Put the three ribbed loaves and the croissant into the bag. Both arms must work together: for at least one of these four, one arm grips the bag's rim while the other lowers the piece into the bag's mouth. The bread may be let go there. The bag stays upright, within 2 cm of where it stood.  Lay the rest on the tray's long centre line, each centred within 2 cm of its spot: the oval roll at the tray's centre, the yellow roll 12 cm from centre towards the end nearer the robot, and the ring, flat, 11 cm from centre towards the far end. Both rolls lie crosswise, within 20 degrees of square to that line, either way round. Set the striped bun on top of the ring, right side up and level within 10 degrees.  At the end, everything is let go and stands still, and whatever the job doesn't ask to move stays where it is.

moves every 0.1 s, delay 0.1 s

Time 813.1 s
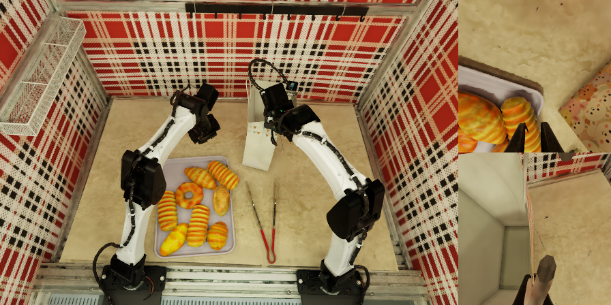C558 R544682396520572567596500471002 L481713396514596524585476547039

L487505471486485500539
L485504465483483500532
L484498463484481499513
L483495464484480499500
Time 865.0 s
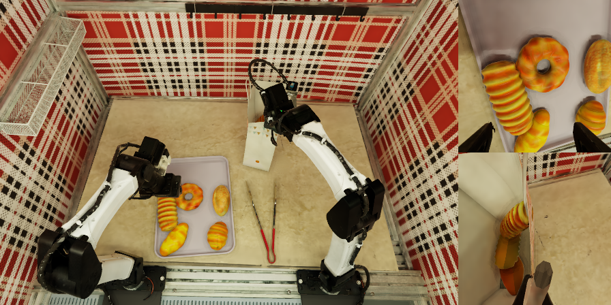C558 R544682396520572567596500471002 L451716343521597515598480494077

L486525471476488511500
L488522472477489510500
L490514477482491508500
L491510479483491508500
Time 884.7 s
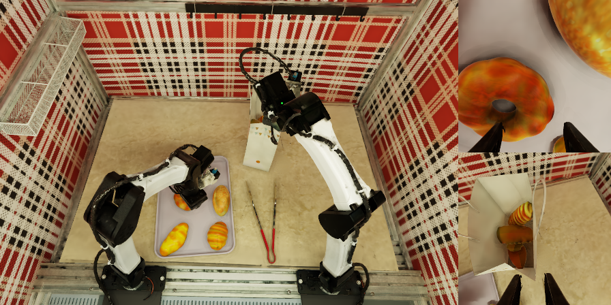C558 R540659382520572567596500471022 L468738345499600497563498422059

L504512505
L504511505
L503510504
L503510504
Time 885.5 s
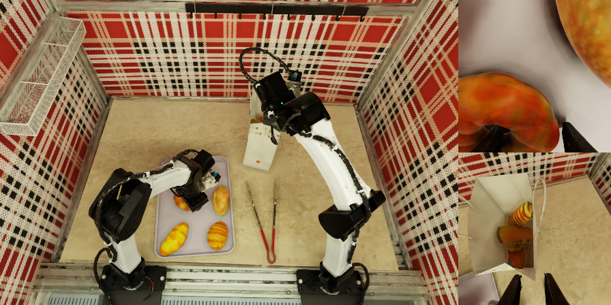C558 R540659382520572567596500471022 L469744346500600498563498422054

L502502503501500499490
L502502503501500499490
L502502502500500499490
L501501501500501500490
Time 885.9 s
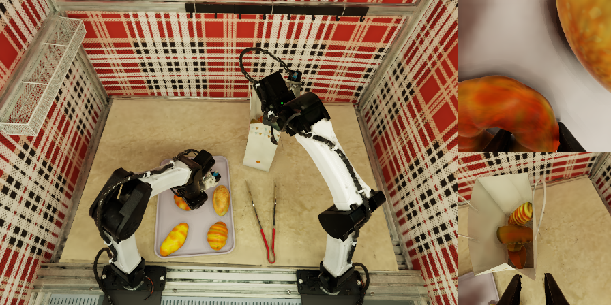C558 R540659382520572567596500471022 L469744346500600498563499422041

L501500501500501500490
L501500501500500500490
L501500501500500500490
L501499501500500499490
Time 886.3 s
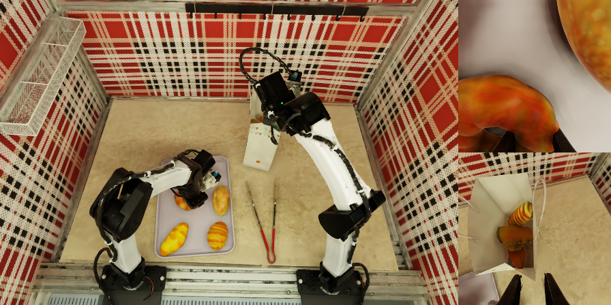C558 R540659382520572567596500471022 L469744346500600498563499422031

L501499501500500499495
L501499501500500500495
L500499501500500500495
L500499501500500500505
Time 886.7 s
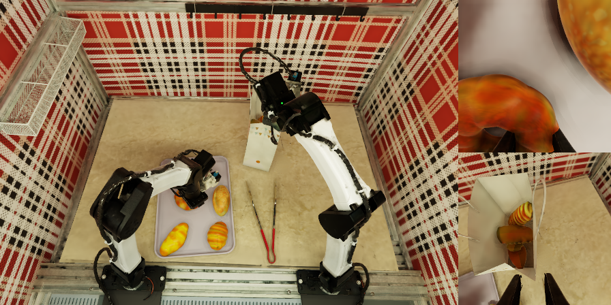C558 R540659382520572567596500471022 L469744347500600498563499422031

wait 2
L500483501
L500468502
L502466515500498500500
L503470526500496500500
L502478530500495500500
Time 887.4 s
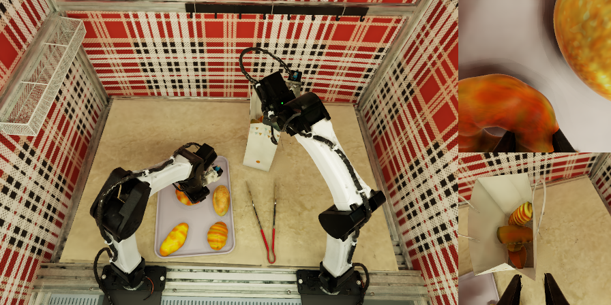C558 R540659382520572567596500471022 L472735352502600501564500423031

L498495531497495502500
L496504527496495503500
L498506525496496502500
L497503514498497501500
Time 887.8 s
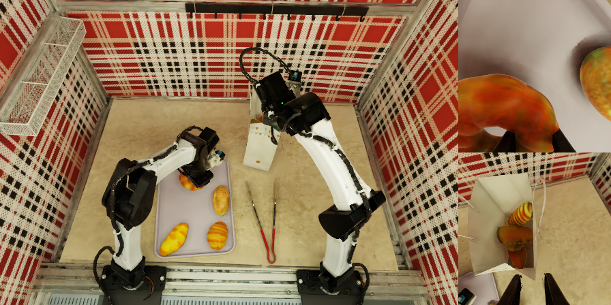C558 R540659382520572567596500471022 L474735364501600500568499426031

L497506509
L497509506499498501500
L498512508
L498512509
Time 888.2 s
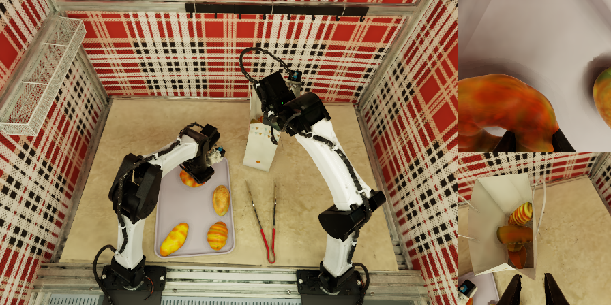C558 R540659382520572567596500471022 L474738366500600498569499427031

L499507508501498499500
L499505507
L499505506
L499508504
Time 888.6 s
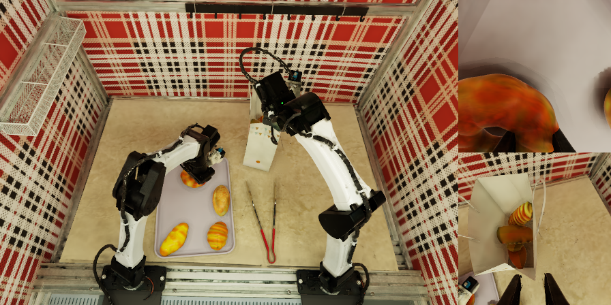C558 R540659382520572567596500471022 L474740368500600498569499428031

L498510503
L497511501
L496509499
L496507498
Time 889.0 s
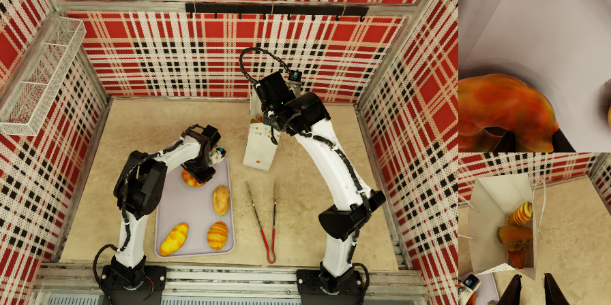C558 R540659382520572567596500471022 L475742369500600499569499428030

L496505498
L496504498
L495504498
L495504498
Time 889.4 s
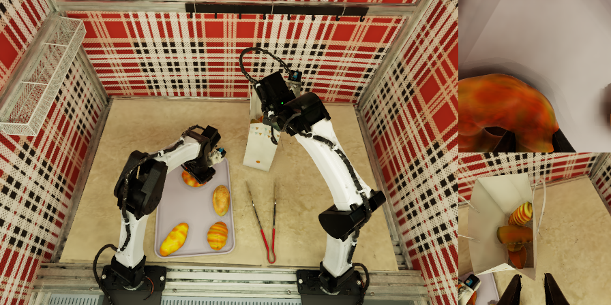C558 R540659382520572567596500471022 L474743369501600500569499428030

L496503498
L498502499
hold
hold
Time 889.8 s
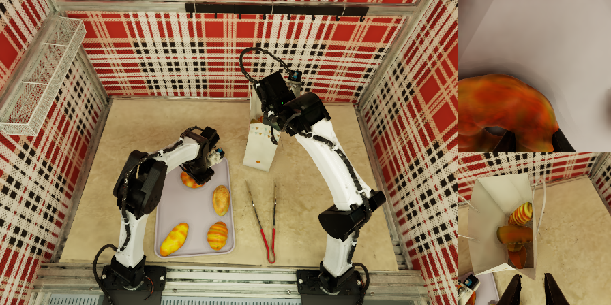C558 R540659382520572567596500471022 L473744369500600499570499428030

hold
L500500500500499500522
L500500500500499500522
L500500500500499500514
hold
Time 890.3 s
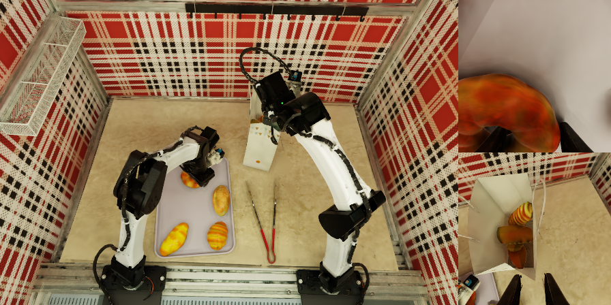C558 R540659382520572567596500471022 L473744369500600499570499428052

hold
hold
L500485498500498500500
L501471497499497500500
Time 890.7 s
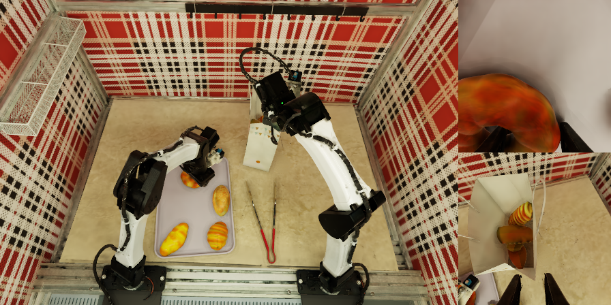C558 R540659382520572567596500471022 L473744369500600499570499429052

L506464486500493500500
L512460476501489499500
L514462467501488499500
L516468458501487499505
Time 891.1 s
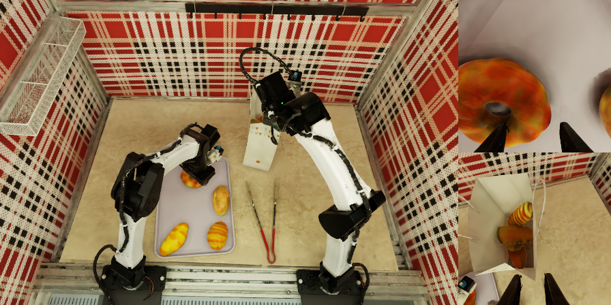C558 R540659382520572567596500471022 L475736364500600499576499436052

L516477455500486500505
L515482454500485500500
L511485469500489499500
L512486470501488499509
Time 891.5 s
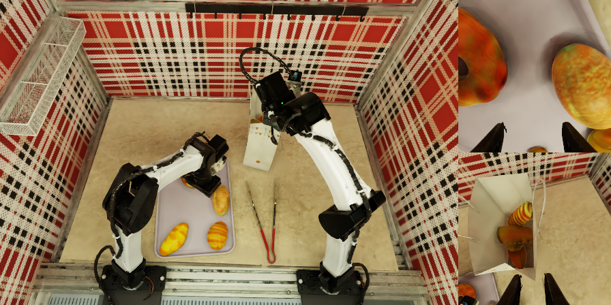C558 R540659382520572567596500471022 L480732350499600498583500444056

L513486467501488499509
L515486459501486499505
L513486469502490498500
L512487470502489498508
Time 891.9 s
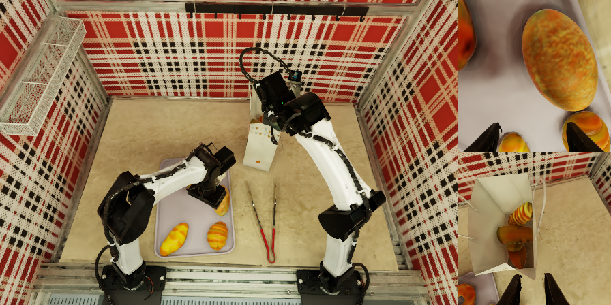C558 R540659382520572567596500471022 L484730339499600498588499452065

L512488468502487499508
L513489465501487499505
L514490466502489499509
L510491472502489499509
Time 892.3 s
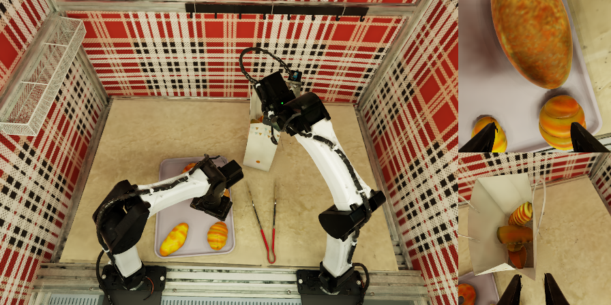C558 R540659382520572567596500471022 L487729329499600498592500462076

L507493476501490499505
L506493480502491499500
L504493488502494499500
L504493490502495499500
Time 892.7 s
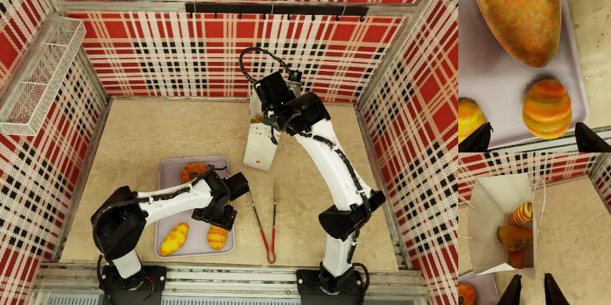C558 R540659382520572567596500471022 L489729323499600498595501470081

L504493491502496499500
L504493490502497499500
L503493489502498499500
L503493490502498498500
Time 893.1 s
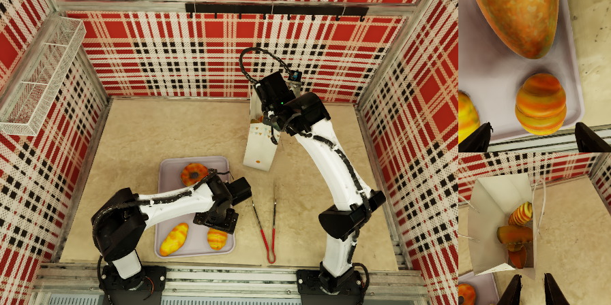C558 R540659382520572567596500471022 L490730320498600498596501473081

L503493490502498498500
L503493492502498498500
L502493495
L501493497
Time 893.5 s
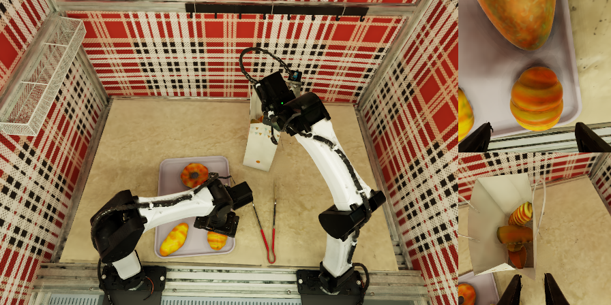C558 R540659382520572567596500471022 L491730318499600498597501476081

L501493498
L500493498
L500492498
L500493498
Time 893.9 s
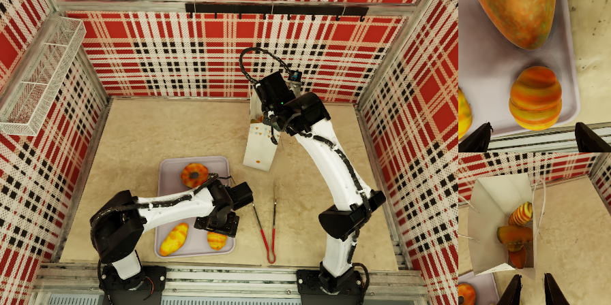C558 R540659382520572567596500471022 L491729318500600499597500476081

L500496498
hold
hold
hold
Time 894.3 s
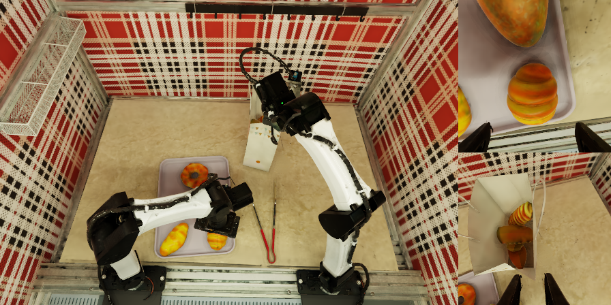C558 R540659382520572567596500471022 L492728318501600500597499476081

hold
L498512500501502501500
L498522499501504501500
L498523498500504501500
L502522500500504500500
L505520503501503499500
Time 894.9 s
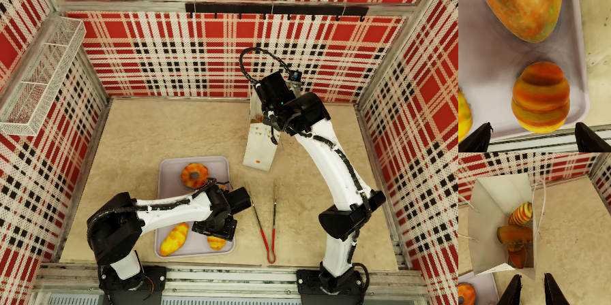C558 R540659382520572567596500471022 L489732316499600500597501474081

L504522502500503500500
L503521501
L503518501
L503517501
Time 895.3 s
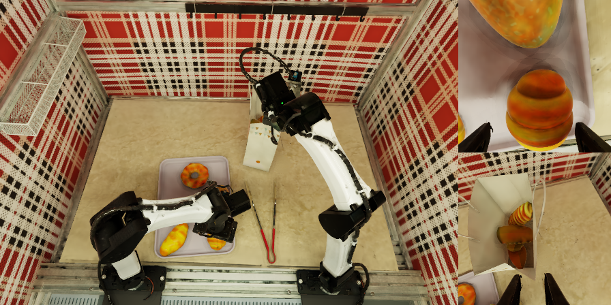C558 R540659382520572567596500471022 L490737316499600500596501474081

L503516501
L502517501
L502516501
L501513500500503500495
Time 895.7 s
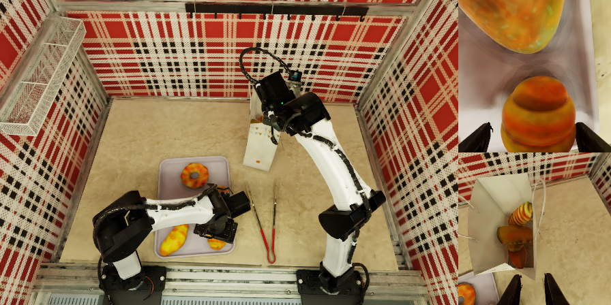C558 R540659382520572567596500471022 L490740317500600500596500474081

L502510501500503500495
L501508500500502500490
L501507501500502501490
L501507500500502501490
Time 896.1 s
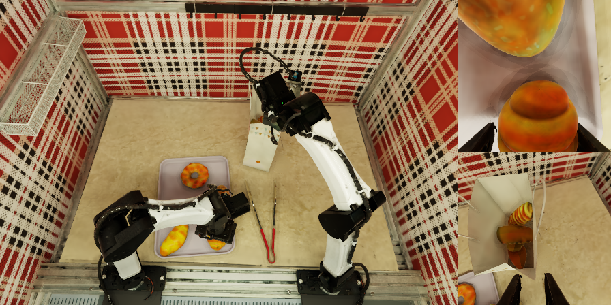C558 R540659382520572567596500471022 L490741317501600501596500473068

L500506500499502501490
L500506500499502501490
L500504500499501501490
L500503500499501501490
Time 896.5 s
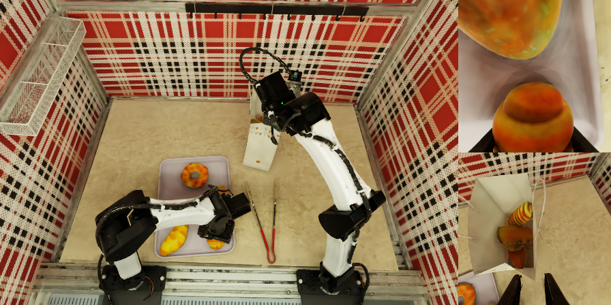C558 R540659382520572567596500471022 L490742317500600500596500472056

L500502500500500500490
L500501500500500500495
L500501500500500500495
L500501500500500500495
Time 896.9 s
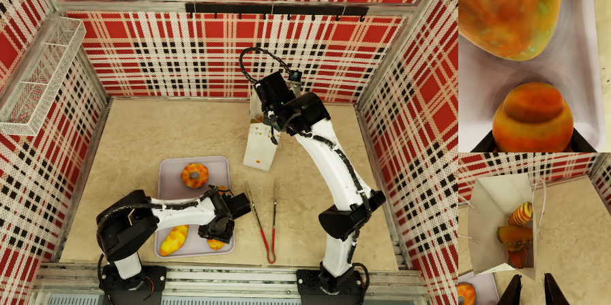C558 R540659382520572567596500471022 L490742317500600500596500471056

L500501500500500500505
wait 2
L499486500500498500500
L499472501500497500500
L494459515500491500500
L489449529500486499500
L482455539501483498500
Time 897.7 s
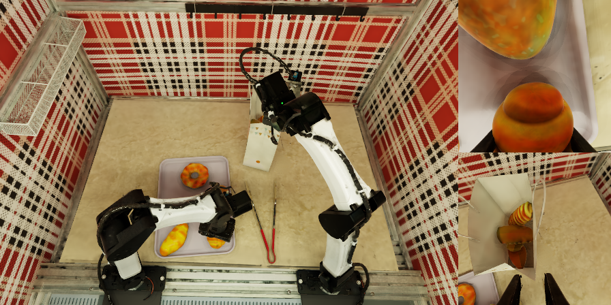C558 R540659382520572567596500471022 L491738319499600500596501473056

L477467540500484499500
L476477535499487500500
L484483522499493500500
L487486524499494500500
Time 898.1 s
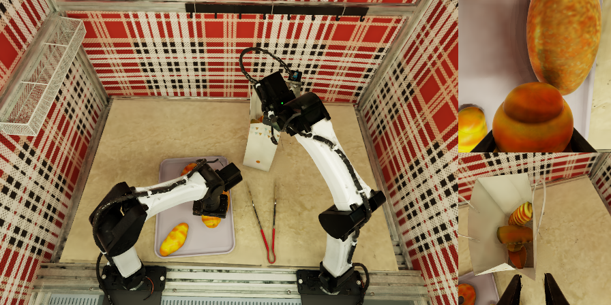C558 R540659382520572567596500471022 L484730334500600501600500493056

L486489527499493500500
L483488536500491499500
L487488527500493499500
L488488527500493499500
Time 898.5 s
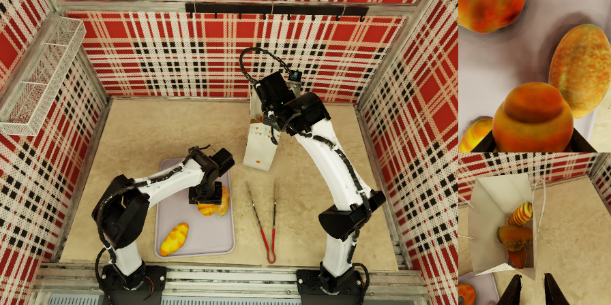C558 R540659382520572567596500471022 L480729344499600501600501502056

L487489529500493499500
L484490537500491499500
L480490541500489499500
L481490540500489499500
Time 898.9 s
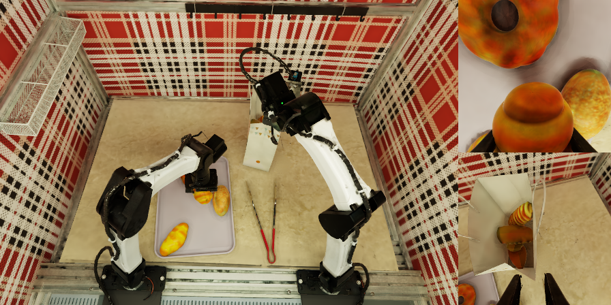C558 R540659382520572567596500471022 L475729356499600501599501511056

L484490536500491499500
L484493534499490499500
L485495530499491499500
L486496526499491499500
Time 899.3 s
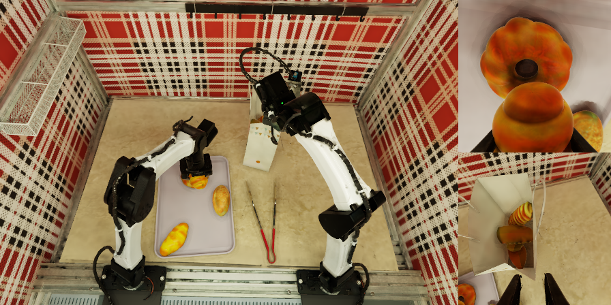C558 R540659382520572567596500471022 L471730368499600501598501521056

L490500516499492499500
L494502510500493499500
L497504506500493498500
L498503506501493498500
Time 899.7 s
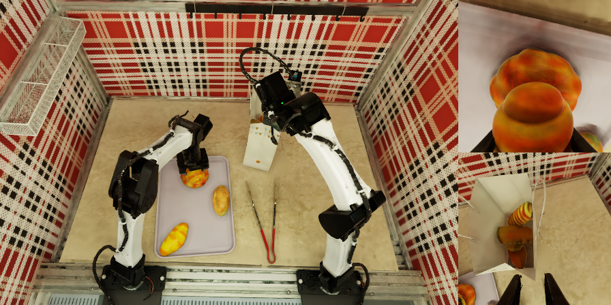C558 R540659382520572567596500471022 L468733372498600499597502526056

L498501506501493498500
L499502503501494498500
L499503502500495498500
L499504501500496499500
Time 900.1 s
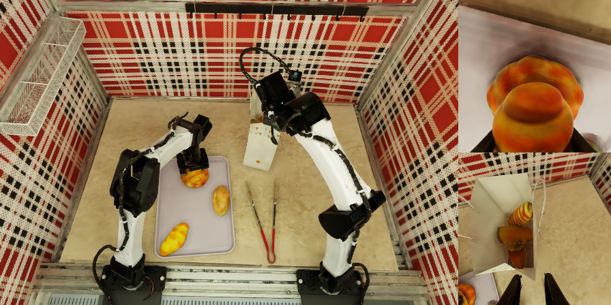C558 R540659382520572567596500471022 L468736373498600499596502529056

L499504501500496499500
L499503501501496498500
L499501501501496498500
L499499501500497499500
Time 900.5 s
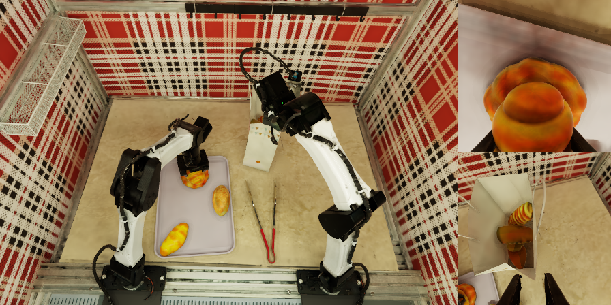C558 R540659382520572567596500471022 L468738373498600500595502530056

L499497501500497499500
L499497501500497499500
L499497501500497499500
L499497501500497499500
L499497501
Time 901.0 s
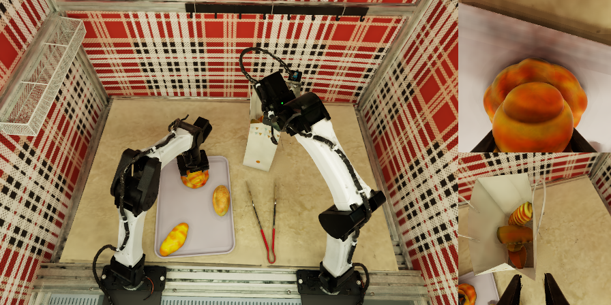C558 R540659382520572567596500471022 L468738373499600499595501531056

L499497501
L499497501
L500497501
L500497501
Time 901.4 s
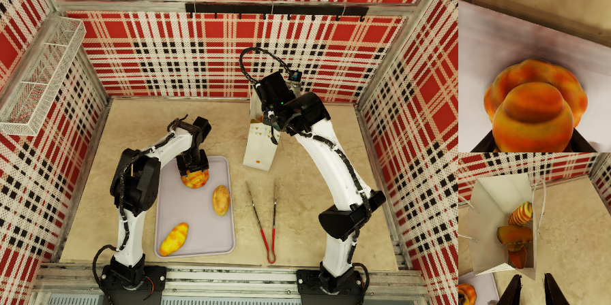C558 R540659382520572567596500471022 L468738373499600499595501532056

L500497501
L500498501
L500498501
L500498501
L500498501
L500498501
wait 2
L500499501501500500524
L500499501501500500524
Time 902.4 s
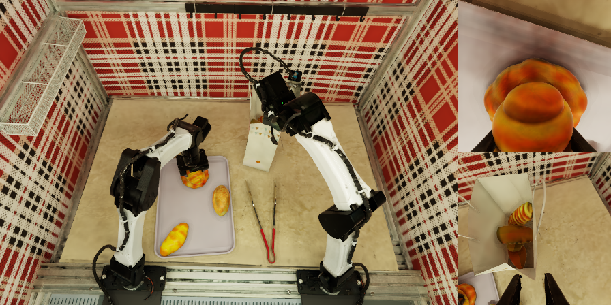C558 R540659382520572567596500471022 L468737373499600499595501533065

L500499500500500500514
hold
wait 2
L500486500500501500500
L501473500
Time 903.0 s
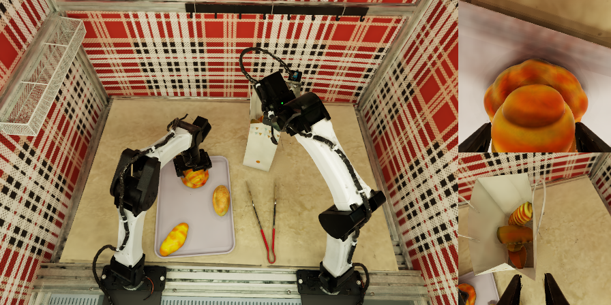C558 R540659382520572567596500471022 L468737374499600500594501533079

L508464488500506501500
L514462472499510501500
L522473461498513502500
L531483458498515501500
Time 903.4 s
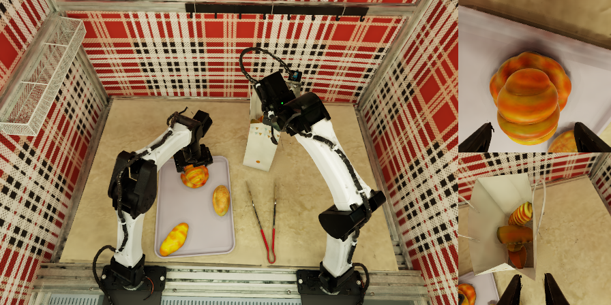C558 R540659382520572567596500471022 L471726371500600502596499528079

L529496461497513502500
L527504462497512502500
L526504466498510501500
L523502472499508500500
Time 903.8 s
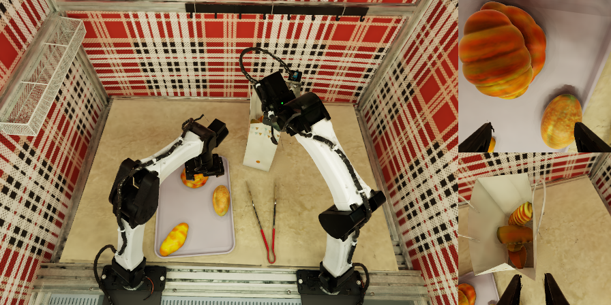C558 R540659382520572567596500471022 L481726360499600500599501513079

L522499477500506500505
L518499481500505500505
L516500482500504500500
L514500484500504500500
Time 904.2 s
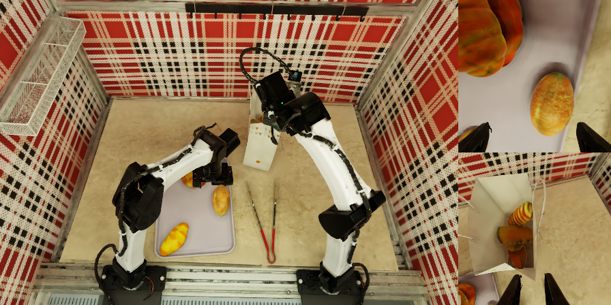C558 R540659382520572567596500471022 L488726354499600500600501507083

L508500488
L507500490
L506500490500502500500
L508501489
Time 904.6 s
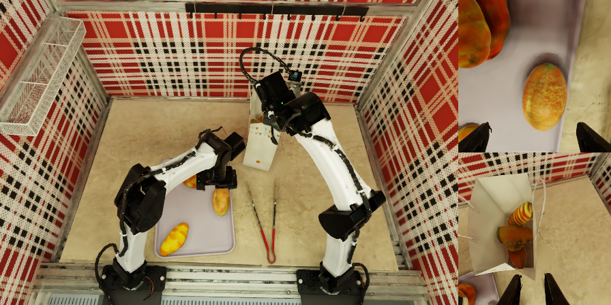C558 R540659382520572567596500471022 L490726352499600500600501505083

L508501489500503499500
L508501489
L507501489500502500500
L506500490
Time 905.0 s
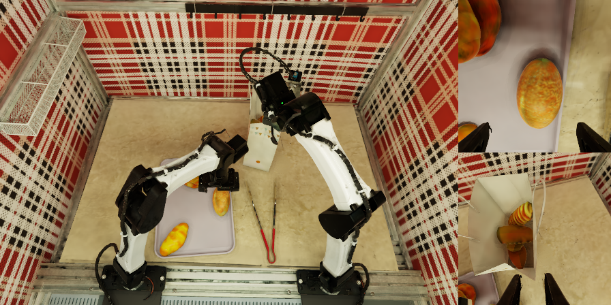C558 R540659382520572567596500471022 L492726350499600500600501503083

L504499492
L502500494
L501500495
L501500495
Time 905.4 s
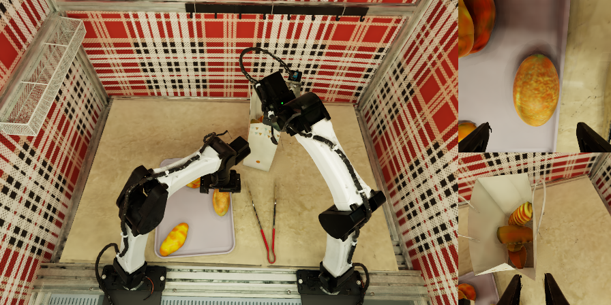C558 R540659382520572567596500471022 L493726349499600500600501502083

L501500495
L501499495
L501499497
hold
hold
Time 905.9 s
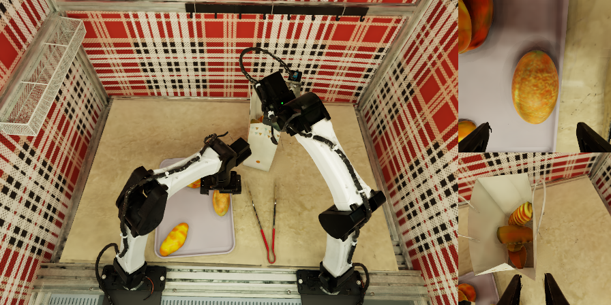C558 R540659382520572567596500471022 L493726348499600500600501502083

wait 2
L499513501500502500500
L499522502
L500522502
L502521505500503499500
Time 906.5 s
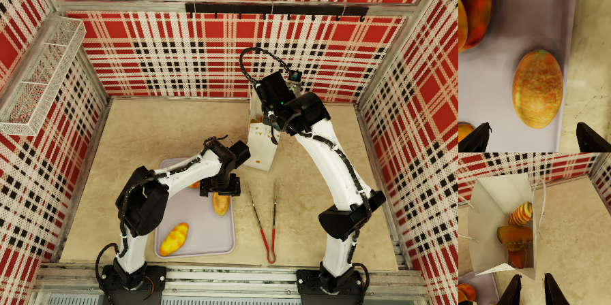C558 R540659382520572567596500471022 L492730347499600499600501501083

L503521506
L501524504
L501524503
L501523503
